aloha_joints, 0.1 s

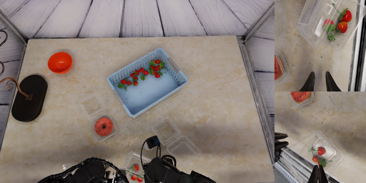R joints 63 73 40 -26 -4 49, 137 -26 97, 22 50 -84, 30 -85 -43, 0. L joints -53 58 28 -34 3 33, 132 114 66, 23 -39 -89, -97 -8 -22, 18. Camera 156 7 761, 37 -1 -93, -2 -100 0
[-0.930, 1.010, 0.494, -0.589, 0.053, 0.579, 0.21, 1.108, 1.267, 0.705, -0.450, -0.062, 0.852, 0.00]

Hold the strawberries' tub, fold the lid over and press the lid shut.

[-0.801, 1.009, 0.544, -0.544, 0.029, 0.554, 0.21, 1.161, 1.258, 0.635, -0.377, -0.023, 0.898, 0.00]
